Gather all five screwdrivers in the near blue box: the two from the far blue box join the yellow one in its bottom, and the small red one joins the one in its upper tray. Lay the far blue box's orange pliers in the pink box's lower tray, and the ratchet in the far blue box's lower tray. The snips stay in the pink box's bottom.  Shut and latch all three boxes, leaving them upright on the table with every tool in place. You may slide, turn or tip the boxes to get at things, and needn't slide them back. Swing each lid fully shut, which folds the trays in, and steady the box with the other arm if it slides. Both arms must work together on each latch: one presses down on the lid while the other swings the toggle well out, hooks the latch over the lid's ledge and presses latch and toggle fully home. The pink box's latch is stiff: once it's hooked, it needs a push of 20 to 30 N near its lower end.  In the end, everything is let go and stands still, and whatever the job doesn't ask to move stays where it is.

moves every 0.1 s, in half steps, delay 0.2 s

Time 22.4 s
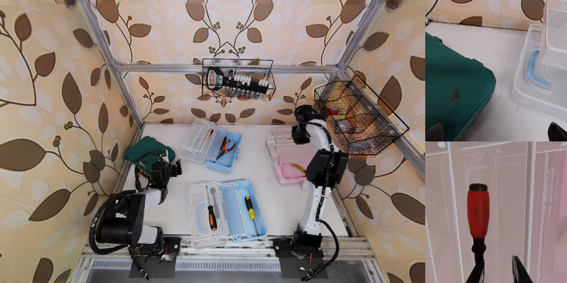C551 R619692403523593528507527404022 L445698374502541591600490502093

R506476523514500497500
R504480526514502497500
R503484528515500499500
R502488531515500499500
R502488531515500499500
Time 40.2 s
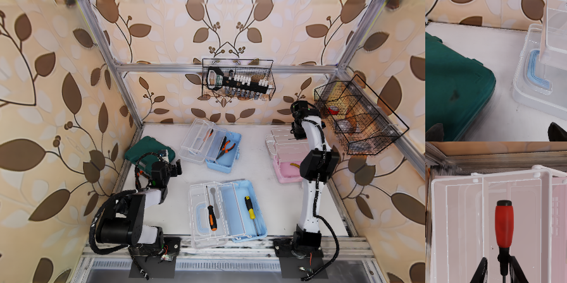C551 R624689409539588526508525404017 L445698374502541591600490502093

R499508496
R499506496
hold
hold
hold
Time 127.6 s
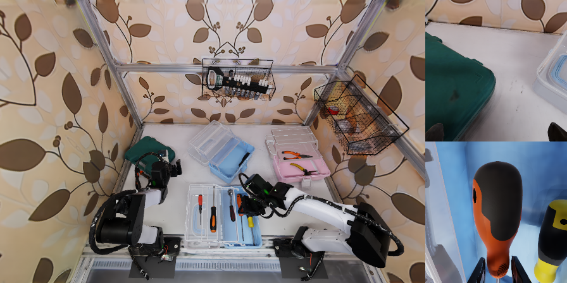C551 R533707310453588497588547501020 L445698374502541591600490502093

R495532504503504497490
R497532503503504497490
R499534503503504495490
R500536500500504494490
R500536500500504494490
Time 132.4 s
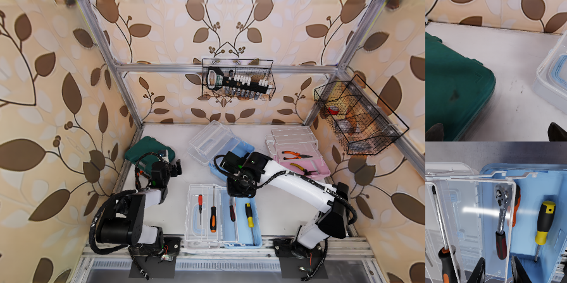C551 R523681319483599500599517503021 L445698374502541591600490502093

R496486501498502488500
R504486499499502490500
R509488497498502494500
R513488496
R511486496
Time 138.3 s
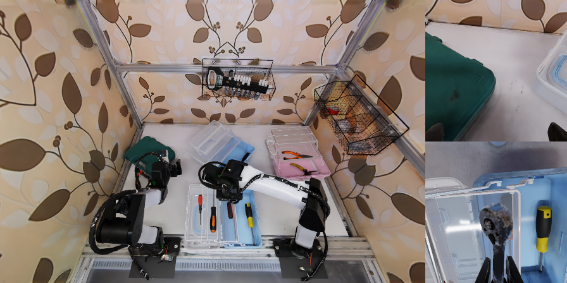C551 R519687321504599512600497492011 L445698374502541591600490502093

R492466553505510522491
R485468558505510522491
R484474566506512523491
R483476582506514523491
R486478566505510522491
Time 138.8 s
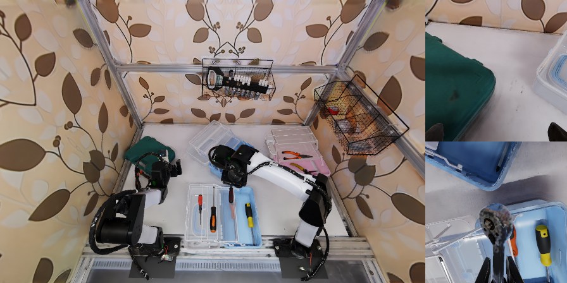C551 R522684336497599514597506478010 L445698374502541591600490502093

R482476567507510521491
R482474571508512523491
R480470585509514527491
R483472569508510523491
R485472570509512522491
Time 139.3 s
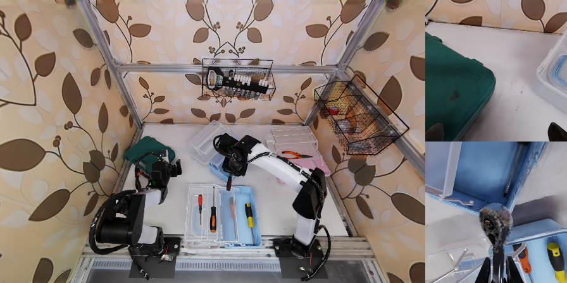C551 R523684350492598517593514467010 L445698374502541591600490502093

R482472573510512524491
R478470587511516526491
R478472568510512524491
R483470575510514524491
R483468577510516524491
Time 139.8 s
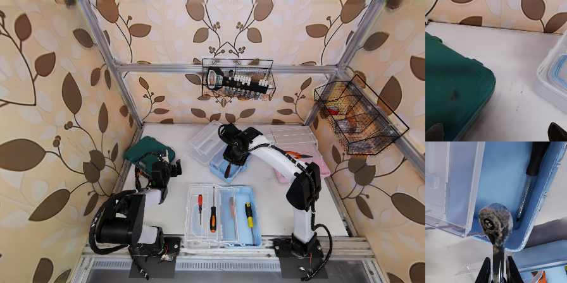C551 R523684363487597521589521459010 L445698374502541591600490502093

R480466587511518526491
R481470570510514524491
R484470560507514521491
R483468552509510520491
R481466551509510520491
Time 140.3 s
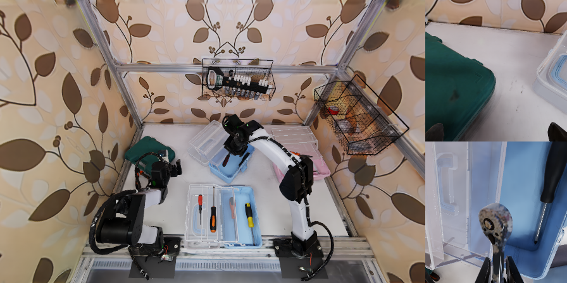C551 R524684379482595527581530449010 L445698374502541591600490502093

R485470539506508519491
R485470537508508516491
R485470532507506515491
R484468528507504515491
R487468525507504515491
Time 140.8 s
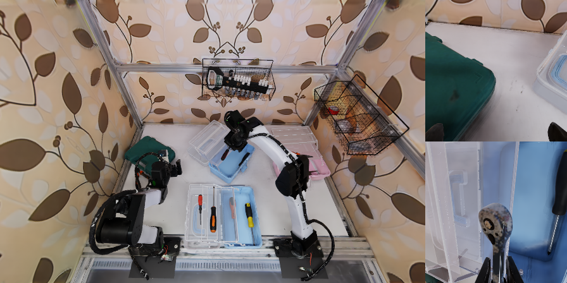C551 R523684386479593530576535445010 L445698374502541591600490502093

R490470522504504513491
R490472522504504513491
R487472519504502513491
R489474510504502511491
R487474506504500511491
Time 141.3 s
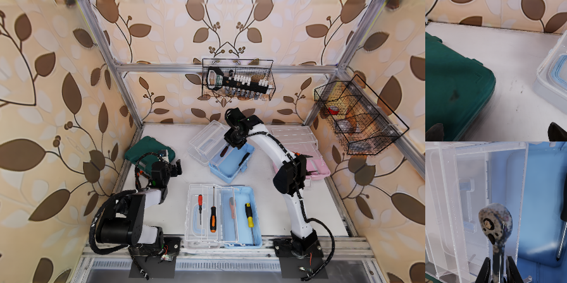C551 R523684391477592532573538443010 L445698374502541591600490502093

R487472504506500511491
R487472504506498511491
R489472506506498511491
R489472506505500509491
R492474507507500508491
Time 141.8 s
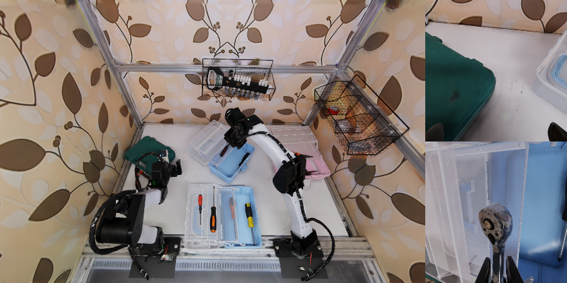C551 R523684391477592532572538442010 L445698374502541591600490502093

R494476506506500506491
R497486503
R500488500
R503488501
R503490501
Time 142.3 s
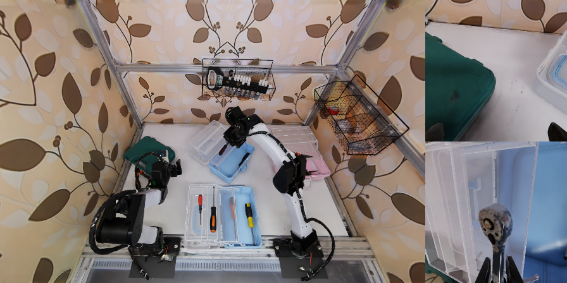C551 R521682392473591533571541443010 L445698374502541591600490502093

R500490500
R500490500
R499490498
R499490498
R499492498
R500496500
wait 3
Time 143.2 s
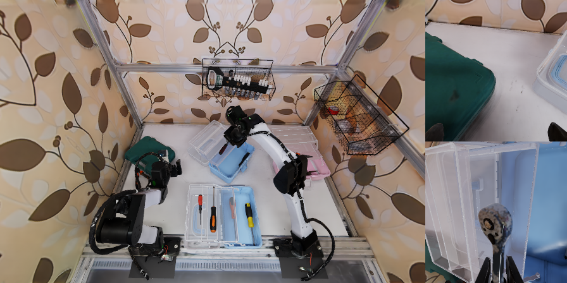C551 R522680392473590534571543443010 L445698374502541591600490502093

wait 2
R502504499
R500504500
R501532504496500495491
R501556508493498492491
R501558508493498492491
R496574514493498492491
R493590517493498492491
R492590515493498492491
R494590515491498492491
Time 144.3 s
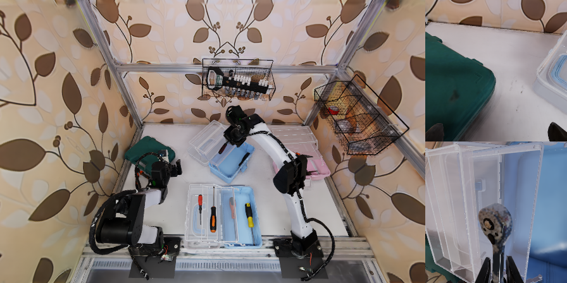C551 R521680393472589535570544444010 L445698374502541591600490502093

R494580515493500492491
R494574515494500494491
R495574510493498492491
R499574509493500492491
R500572506493500492491
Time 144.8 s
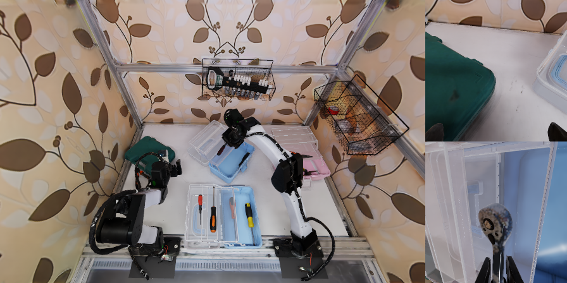C551 R519688395472590535570543444010 L445698374502541591600490502093

R500572506493500492491
R500572506493500492491
R500570506491500492491
R503568503491500490514
R505562503491500490512
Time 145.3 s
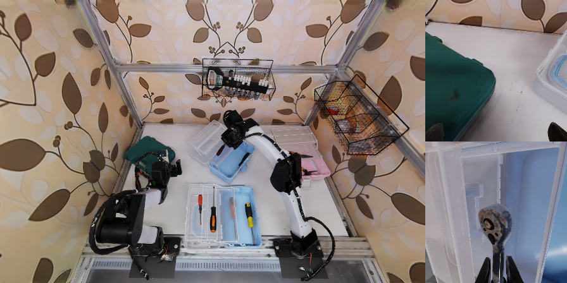C551 R519691397472589535570544444010 L445698374502541591600490502093

R504554501493500492509
R504550501493500492500
R504552499493500492500
R508554497491500492500
R508550497491500492500
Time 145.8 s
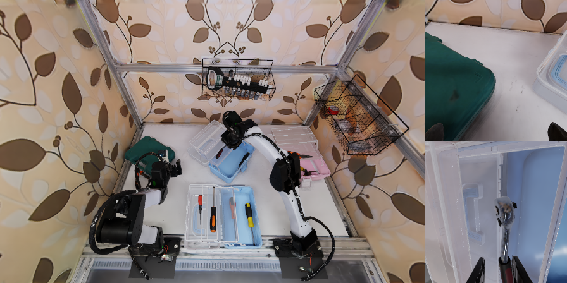C551 R518692398472589535570544444022 L445698374502541591600490502093

R506544494491500492500
R504528494494500494500
R504510494
R505500496
R503498495
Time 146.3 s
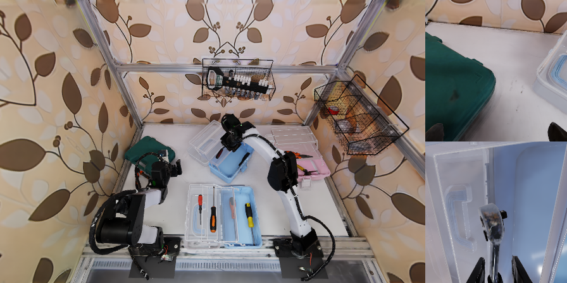C551 R519699398475591532571540442022 L445698374502541591600490502093

R503498495
R503496495
R501496497
R501496497
R499496498
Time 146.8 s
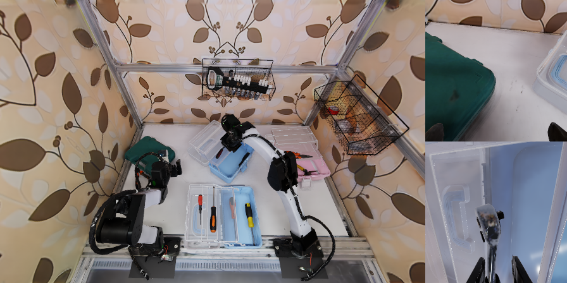C551 R519699398476592532572539442022 L445698374502541591600490502093

R500496500
R500496500
R500496500
R500496500
R500496500
R500496500
R500496500
R500496500
R500496500
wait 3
R499496503
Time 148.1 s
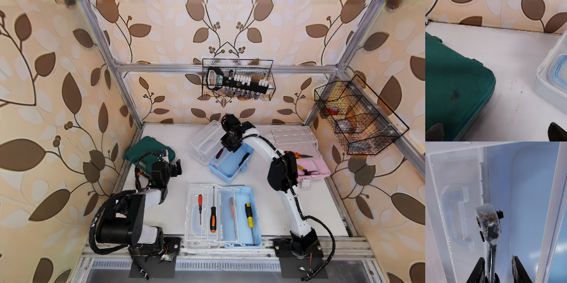C551 R519699397476592531572538442021 L445698374502541591600490502093

R499496503
R499496503
R499498503
R503480497
R508464491
R513442483
R515422476
R518404473505498503500
R522392470506498504500
R526414464501498497500
R529440455495498491500
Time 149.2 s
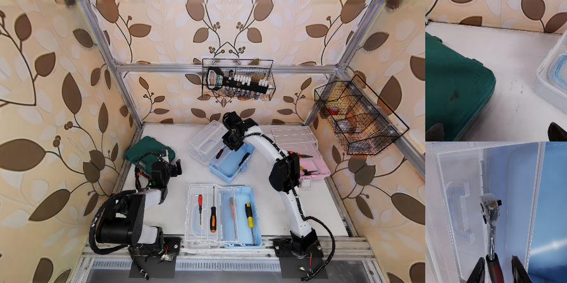C551 R521693394477593530572537442021 L445698374502541591600490502093

R536486448487498481500
R539516447483500474500
R537528452485500473500
R525522462489498478500
R520520464490498482500
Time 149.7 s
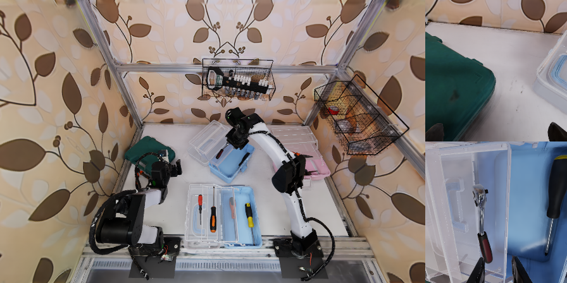C551 R527684388483595527575530441021 L445698374502541591600490502093

R515514470492498484500
R516516472492498484500
R516514472493498485500
R515516474492498488500
R515516474492498488500
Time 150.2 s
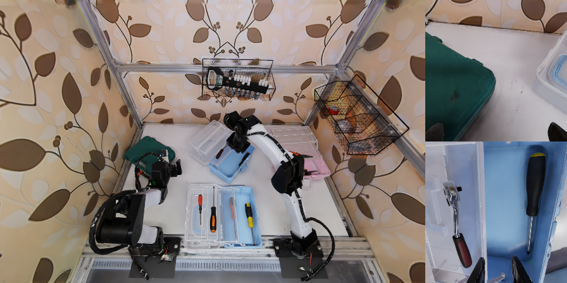C551 R530688383493597521578519440021 L445698374502541591600490502093

R511512477494500489500
R511514477494500487500
R510510478494498489500
R507506483496500493500
R506506485496500495500
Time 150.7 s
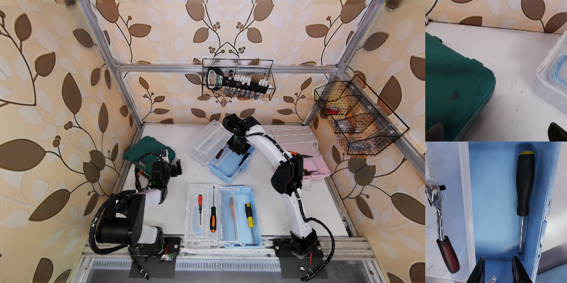C551 R532690381498598518579513440021 L445698374502541591600490502093

R504506488
R504506488
R504506488
R503502489
R500498494
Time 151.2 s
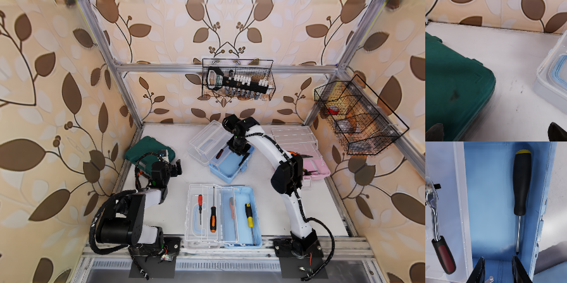C551 R532691380500599517579511440021 L445698374502541591600490502093

R499494498
R500494500
R500494500
R500494500
R500494500
hold
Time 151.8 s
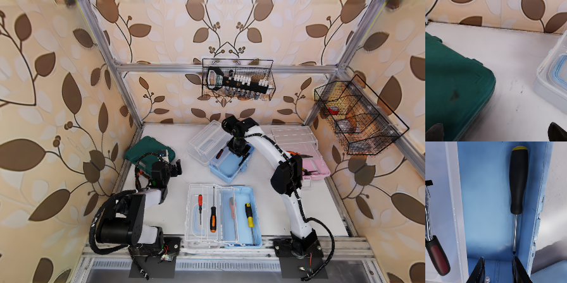C551 R532692379501599516580509440021 L445698374502541591599490502093

hold
hold
hold
R504532494492500496500
R511560488487502492500
R509560489487502492500
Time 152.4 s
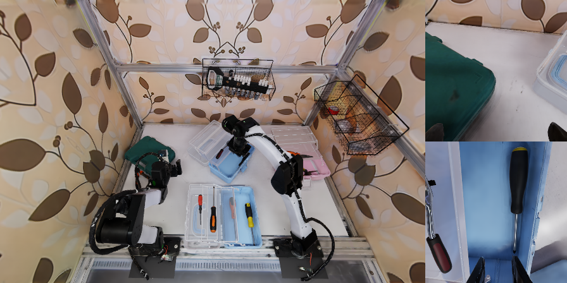C551 R532691379501599516580509440021 L445698374502541591599490502093

R508570493484502490500
R507580496482502491500
R507580496484502490500
R511594494479502486500
R513592496478502484500
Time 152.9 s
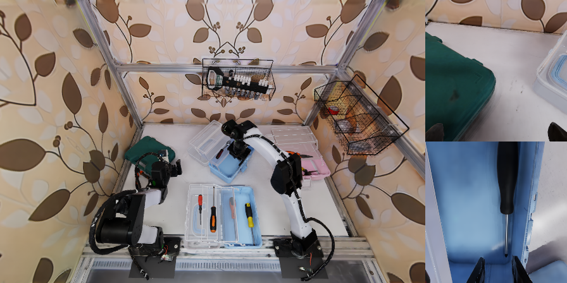C551 R534698376506599509580501439021 L445698374502541591599490502093

R510574499483502487500
R512566498484502484500
R514556497486504484500
R513548500487502485500
R511542494488502489500
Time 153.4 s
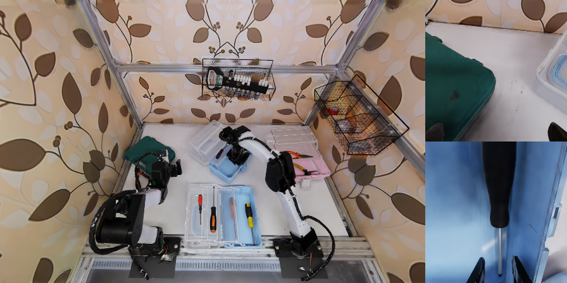C551 R536710375513599500579490439021 L445698374502541591599490502093

R510532492491502490500
R510532492491502492500
R510538492491502492500
R512544492491500492500
R512550492491500492500
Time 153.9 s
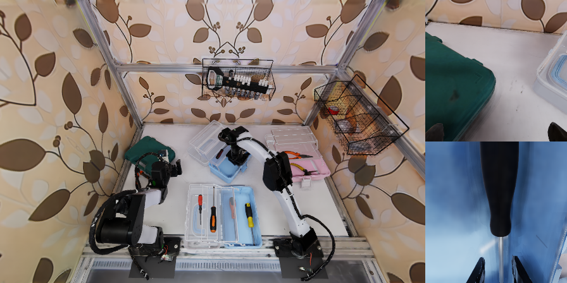C551 R536712375515599498578487439021 L445698374502541591599490502093

R514548491491500492500
R514546491491500492500
R515546489489500493500
R515542489489500493500
R515540489490500495493
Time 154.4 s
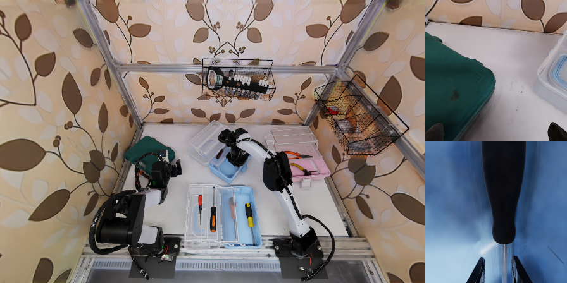C551 R536715375516599498578487439021 L445698374502541591599490502093

R515536489490500495493
R514534491492500494493
R511530494492500496500
R511530494492500496500
R511530494492500496500
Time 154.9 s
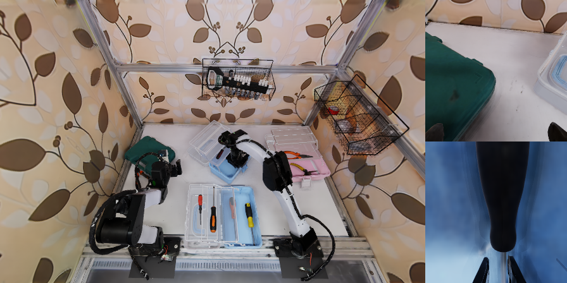C551 R537718375516599497578485439013 L445698374502541591599490502093

R511530494492500496500
R511530494492500496500
R511530494492500496488
R509530495492498496488
R503530497
R503530497
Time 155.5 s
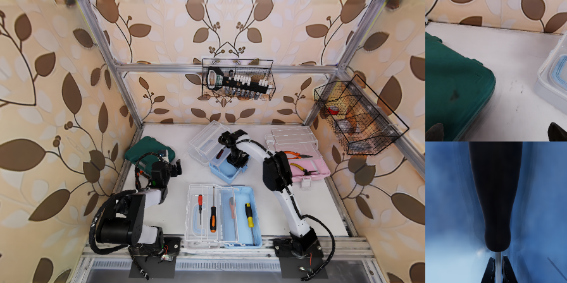C551 R537717374518598496577484439001 L445698374502541591599490502093

R503530497
R503530497
R503530497
R503530497
R503530497
R501530496
R501528497
R503530497
R501528496
R501530496
R501528497
R501530497
R501526497495496497514
R501524497495490497510
R503524495495490497507
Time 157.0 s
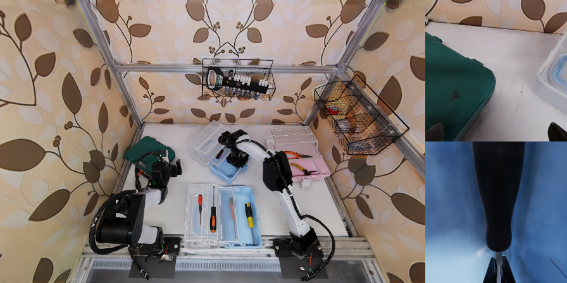C551 R537717374518598497578484439001 L445698374502541591599490502093

R506518494495492497500
R506512494495496497500
R506508494495498497500
R504510494495498497500
R504512494495498497500
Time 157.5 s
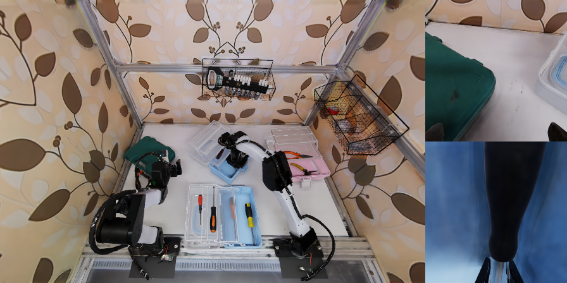C551 R537720375517598497580485442010 L445698374502541591599490502093

R504512494495498497500
R504512494495498497500
R504512494495498497500
R504512494495498497500
R504512494495498497500
R504512494495498497500
R504512494495498497500
R504510494495498497500
R504510494495498497500
R503510495495498497500
R504512494495498497500
R504510494
R502510493495500497490
R504510492495500497490
R501510496497500499495
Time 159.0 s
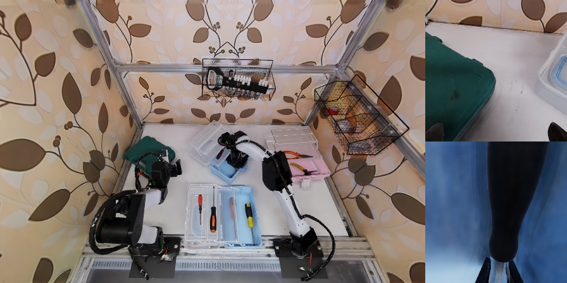C551 R537720375517598497580484443010 L445698374502541591599490502093

R501510496497502499495
R501510496497502499495
R503510497
R503510497
R501510496
R501510496
R501510496
R503510495
R503510495
R503510497
R501510496
R501510496
R496492493
R489476493
R485454492499502503495
R481434494504502507495
R475406496513500515495
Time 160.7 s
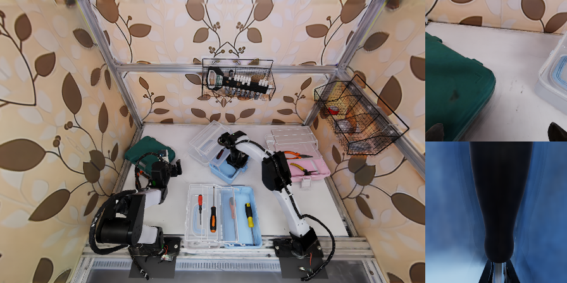C551 R537720374518598496581482443006 L445698374502541591599490502093

R471378501524500522495
R465346509532500525495
R470356512531500523495
R470352512531500523495
R469352508528500533495
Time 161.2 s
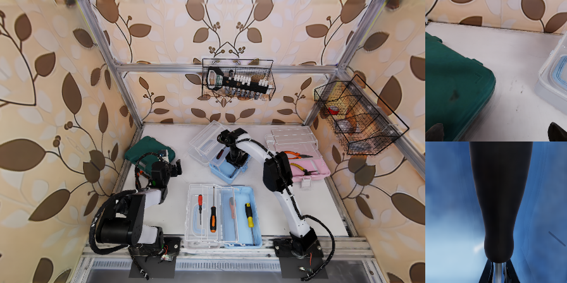C551 R535711374515599499582487444006 L445698374502541591599490502093

R466340507527500544495
R472358505523500539495
R480370479523494537495
R489388453519486532495
R493410454516488524495
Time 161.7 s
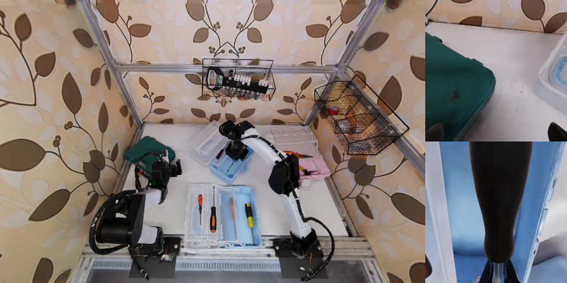C551 R530696374501600507583504445006 L445698374502541591599490502093

R493418454518486523495
R491432448520482521495
R493444427516478518496
R486440452518482517495
R486436456521482518495
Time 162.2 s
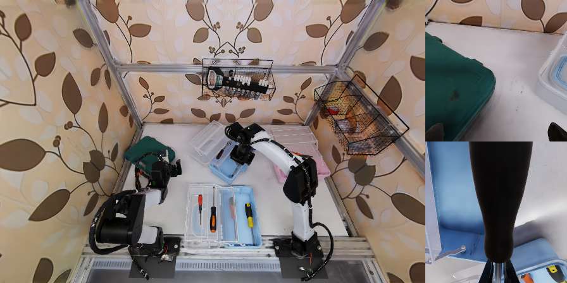C551 R534690361495600505587507451006 L445698374502541591599490502093

R489440453521482518495
R498446429516480518495
R492444450516484518495
R492444450516484518495
R493450446516482518495
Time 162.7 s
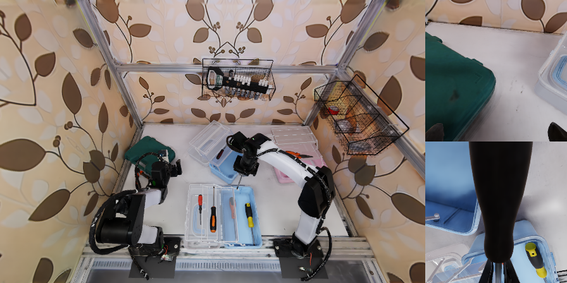C551 R536689347494600505592507462006 L445698374502541591599490502093

R498456425514478516495
R495452447514484516495
R494450449515484518495
R496456442514484516495
R501462422511480515495
